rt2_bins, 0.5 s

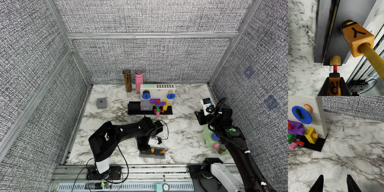R 291 -277 216, 79 20 -57, 24 -97 0, 36. L 125 86 60, -19 19 -96, -97 -19 16, 16. Camera -118 64 887, 63 0 -78, -1 -100 -1

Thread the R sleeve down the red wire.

0 128 128 128 128 128 128 156 127 125 122 129 130 128 255
